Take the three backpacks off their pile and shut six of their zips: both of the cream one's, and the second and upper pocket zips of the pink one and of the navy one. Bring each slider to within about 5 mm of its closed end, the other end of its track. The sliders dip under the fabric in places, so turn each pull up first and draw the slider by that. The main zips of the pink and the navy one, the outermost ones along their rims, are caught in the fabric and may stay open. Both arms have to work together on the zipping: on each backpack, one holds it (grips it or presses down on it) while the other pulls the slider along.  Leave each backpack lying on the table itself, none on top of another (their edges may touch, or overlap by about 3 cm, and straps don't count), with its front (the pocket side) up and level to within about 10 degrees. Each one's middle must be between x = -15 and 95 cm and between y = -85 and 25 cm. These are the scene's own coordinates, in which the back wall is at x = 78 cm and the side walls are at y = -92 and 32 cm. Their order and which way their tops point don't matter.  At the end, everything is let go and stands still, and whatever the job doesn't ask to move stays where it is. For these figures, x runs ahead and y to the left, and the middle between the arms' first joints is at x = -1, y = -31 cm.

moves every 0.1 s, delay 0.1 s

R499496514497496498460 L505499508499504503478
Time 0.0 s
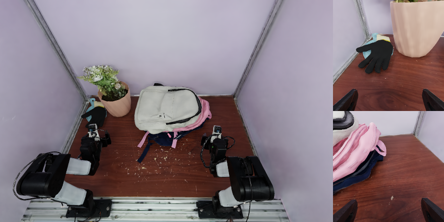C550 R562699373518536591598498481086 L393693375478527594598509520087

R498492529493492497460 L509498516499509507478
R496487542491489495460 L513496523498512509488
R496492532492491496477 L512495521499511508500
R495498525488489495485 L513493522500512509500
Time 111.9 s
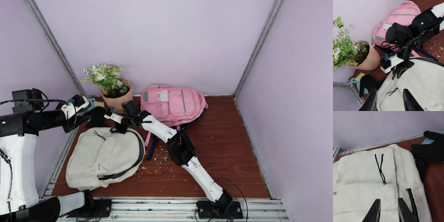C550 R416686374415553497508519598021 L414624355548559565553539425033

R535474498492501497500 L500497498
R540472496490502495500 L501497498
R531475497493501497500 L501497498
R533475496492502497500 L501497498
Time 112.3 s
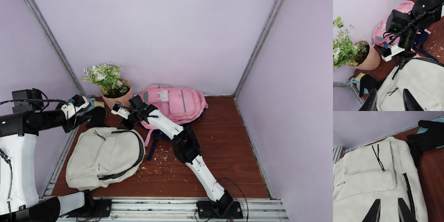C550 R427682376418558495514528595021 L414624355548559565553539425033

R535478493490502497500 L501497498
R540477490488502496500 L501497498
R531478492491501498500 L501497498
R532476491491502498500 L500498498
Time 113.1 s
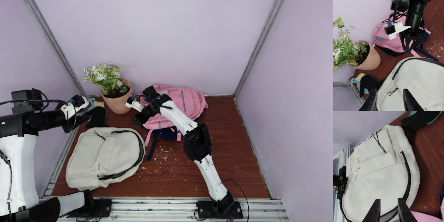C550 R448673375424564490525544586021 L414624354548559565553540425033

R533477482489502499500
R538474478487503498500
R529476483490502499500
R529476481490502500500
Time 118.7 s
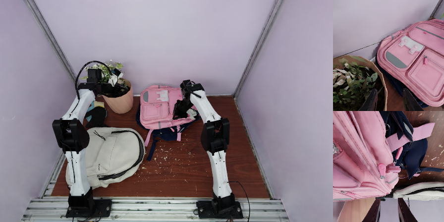C550 R504686394454589502493499400022 L431660432561554558570499428033

R509510502498502496500 L495523510497497502500
R507510501498501497500 L496523510497497502500
R505510501498500497500 L495522510497497502500
R505510501498500497500 L496519509498497502500
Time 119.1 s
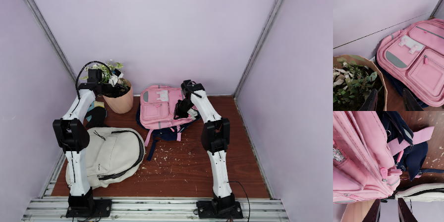C550 R505686395456590503491499400022 L431662432561555558570499428033

R504510500498500497500 L496513507499497501500
R504510500498500497500 L496510507
R504509499498500497500 L496510507
R505509499498500497500 L496510507
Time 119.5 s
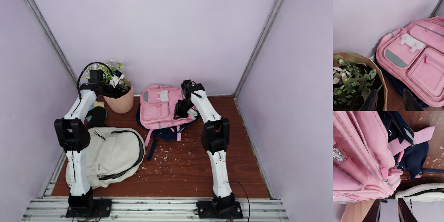C550 R505686395456590503491499400022 L431663432560555557570498429033

R504509499498500497500 L496510507
R504510499498500497500 L496510507
R504509499498500497500 L496510507
R505509499498500497500 L497510506
R504509499498499497500 L497510504
R504509499498499497500 L496509503
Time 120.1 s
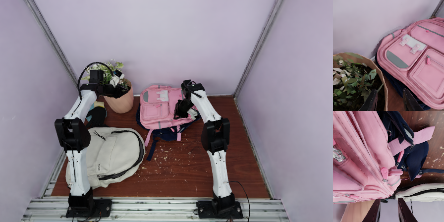C550 R505686395456590503490499400022 L431663433560554558570499429033

R504509499498499497500 L496508502
R504510499498500497500 L496508501
R504510499498500497500 L496508501
R504509499498500497500 L496508501
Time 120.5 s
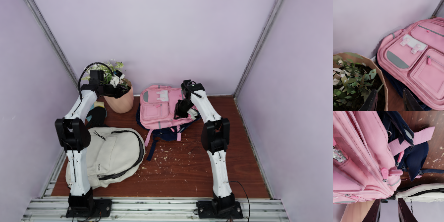C550 R505686395456590503490499400022 L432664434560554559570499429033

R503508499 L496508501
R503508499 L496508501
R503508499 L496508501
R503507499 L496508501
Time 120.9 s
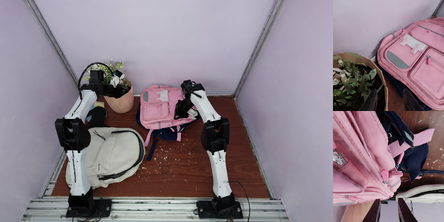C550 R506687395457590503490499400022 L432664434560554559570499429033

R503506499 L496508501
R503506499 L496508501
R503506499 L496508501
R503506499 L498505498
R503506499 L500503496499499501500
R502506499 L502500494500500500500
R502505499 L504495492
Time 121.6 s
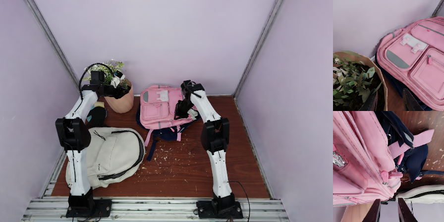C550 R506687395457590503490498401022 L432667434559556558571498429033

R502505499 L508484487503501499500
R502505499 L513474482504502498500
R502505499 L515467478505503498500
R502504499 L518458476507503498500
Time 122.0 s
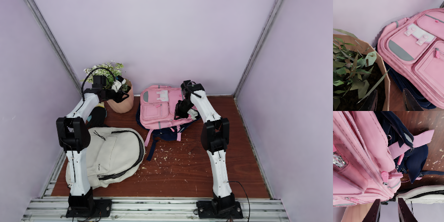C550 R506687395458591503490498401022 L430674432556559558574497432033

R501503499 L521459474506504497500
R501502499 L522461475506505497500
L521464476505505497500
L520466479504506497500
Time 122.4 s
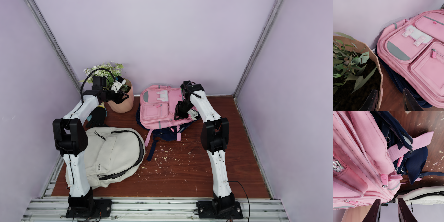C550 R506688395458591502490497401022 L431671429554558561575500434033

L522466477503507496500
L523466475502507496500
L525466473502508496500
L526465471502508495500
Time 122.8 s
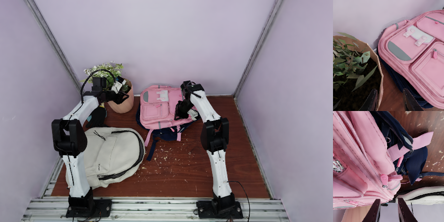C550 R506688395458591502490497401022 L431671428552558562576501435033

L525466473502508495500
L518468478502507495500
L513468483503506496500
L512469484503506496500
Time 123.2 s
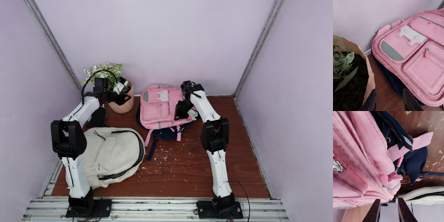C550 R506688395458591502490497401022 L435670425554559561575500434033

L512469484503507496500
L512469484503507496500
L512469484503507496500
L512469484504506496500
L512468485504506496500
L511470486504506497500
L511476488503506497500
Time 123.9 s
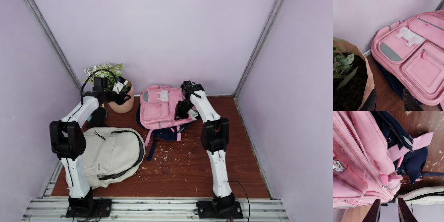C550 R506688395458591502490498401022 L435668424555558561574500433033

L511479489502505497500
L510479489502505497500
L510479490502505497500
L510479490502505497500
L510479490503505497500
L510479490503505497500
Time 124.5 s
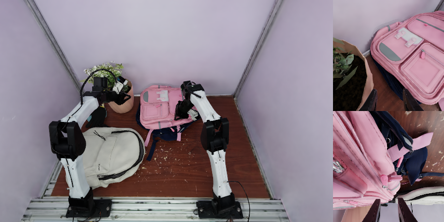C550 R506689395458591502490497401022 L435667424555558560574499433033

L510479491503505497500
L510478491503505497500
L510479491503505497500
L510479491503505497500
L510479491503505498500
L510479491503505498500
L510479491503505498500
L510478491503505497500
L510478491503505497500
L509479492503504498500
L507479493503503498500
L507479493504503498500
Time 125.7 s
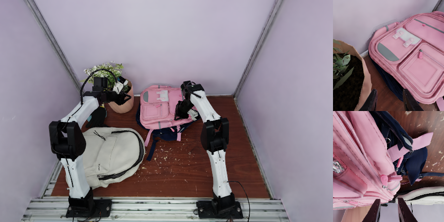C550 R506689395458591502490497401022 L436667423556558559573498432033

L506479493504503498500
L506480493504503498500
L506481494503503498500
L506483494503503498500
L506484494503503498500
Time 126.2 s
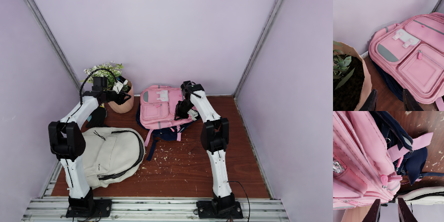C550 R506689395458591502490497401022 L436666423557557560573498432033

L506484494503503498500
L503484491504504506512
L499484489506504513512
L495483486507505520507
L491480486509505524500
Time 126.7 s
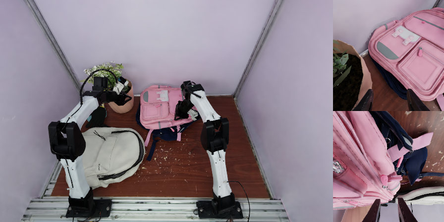C550 R506689395458591502490497401022 L436667421554560558572503431044

L488477485509506525500
L485479484508506526500
L484482484506507527500
L484485484505507528500
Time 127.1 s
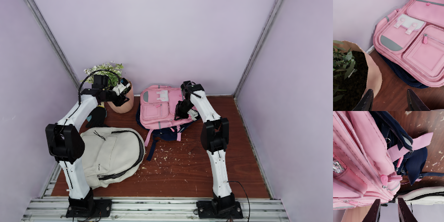C550 R506689395458591502490497401022 L433665418542568560566522428044

L483487484504508528500
L482489484503508528500
L481490487502508527500
L480490490501509527500
